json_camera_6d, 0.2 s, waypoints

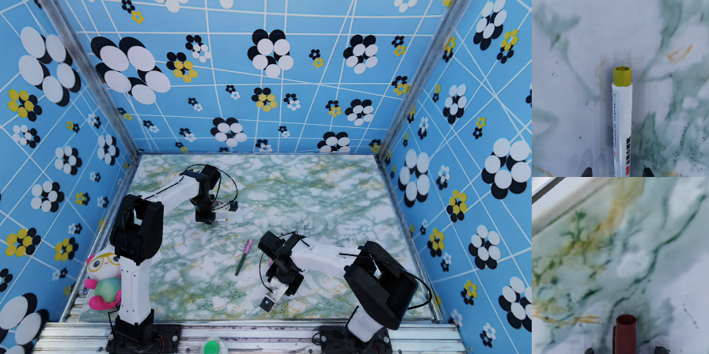R 48 361 839, -12 73 67, -83 -45 34, 36. L -216 159 988, 0 61 79, 11 79 -60, 34. Camera 895, 0 -62 -78
{"right": {"position": [0.048, 0.361, 0.839], "rotation": [-0.549, 0.518, -0.656, -0.828, -0.448, 0.338], "gripper": 0.036}, "left": {"position": [-0.216, 0.159, 0.988], "rotation": [0.993, -0.093, 0.067, 0.114, 0.789, -0.604], "gripper": 0.034}}

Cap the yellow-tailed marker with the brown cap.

{"right": {"position": [0.048, 0.366, 0.845], "rotation": [-0.552, 0.513, -0.658, -0.827, -0.439, 0.351], "gripper": 0.000}, "left": {"position": [-0.219, 0.172, 0.998], "rotation": [0.994, -0.079, 0.070, 0.105, 0.778, -0.619], "gripper": 0.034}}
